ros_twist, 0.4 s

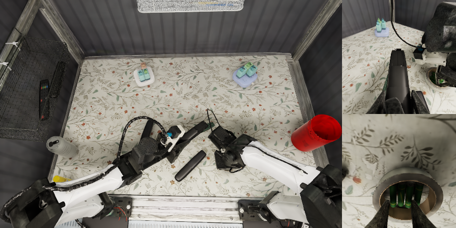R 172 -170 27, 3 0 -100, 8 -100 1, 29. L 235 -1 154, 55 -76 -34, -81 -59 2, 33. Camera -1 -3 868, 42 7 -90, 2 -100 -6

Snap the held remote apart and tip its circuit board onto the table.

right_twist: {linear: {x: 0.001, y: 0.001, z: 0.079}, angular: {x: 0.06, y: -0.04, z: 0.04}}
right_gripper: {position: 0.029}
left_twist: {linear: {x: -0.021, y: 0.039, z: 0.092}, angular: {x: -0.28, y: -0.11, z: -0.53}}
left_gripper: {position: 0.000}
